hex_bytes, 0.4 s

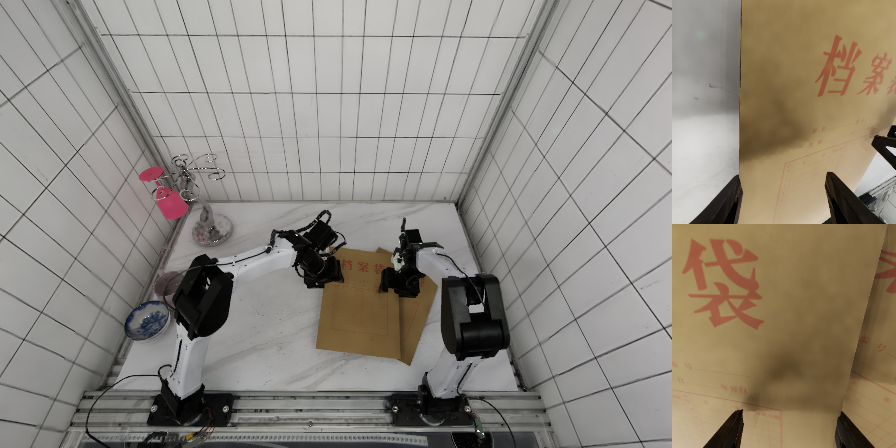R 173 846 436, -28 96 7, 96 28 -7, 60. L -10 820 454, 41 91 4, 91 -41 5, 61. Camera 899, 0 77 64, 100 0 0

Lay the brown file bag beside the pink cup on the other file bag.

7A7A367297E786694259D865A1E9197A276B9375A6
